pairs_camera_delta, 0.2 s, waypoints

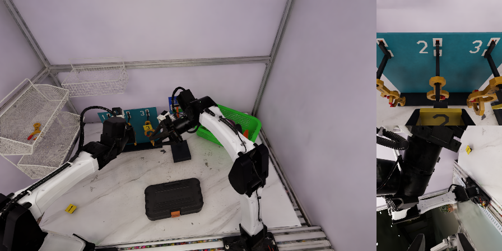R -120 54 643, -87 50 -3, 35 64 69, 33. L -274 17 780, -11 -31 94, 99 -10 9, 35. Camera 822, -1 -70 -72

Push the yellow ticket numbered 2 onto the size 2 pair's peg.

R: rotation rx=+0.1 ry=+0.2 rz=+0.0 grip=+1 | L: position x=-7 y=-3 z=+1 rotation rx=-0.1 ry=-1.3 rz=+0.1 grip=-35
